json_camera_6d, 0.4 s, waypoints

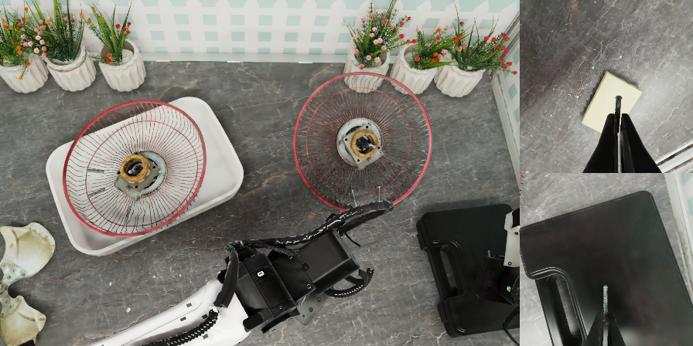R 391 160 796, 8 -8 99, 98 17 -6, 5. L 66 163 740, 24 11 96, 74 62 -25, 3. Camera 867, 2 -43 -90
{"right": {"position": [0.391, 0.160, 0.796], "rotation": [0.165, -0.983, -0.087, 0.983, 0.170, -0.062], "gripper": 0.005}, "left": {"position": [0.066, 0.163, 0.740], "rotation": [0.629, -0.774, -0.068, 0.739, 0.623, -0.255], "gripper": 0.003}}

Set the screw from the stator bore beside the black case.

{"right": {"position": [0.346, 0.152, 0.770], "rotation": [0.277, -0.961, -0.014, 0.956, 0.277, -0.100], "gripper": 0.000}, "left": {"position": [0.107, 0.134, 0.789], "rotation": [0.741, -0.653, -0.156, 0.586, 0.742, -0.326], "gripper": 0.000}}
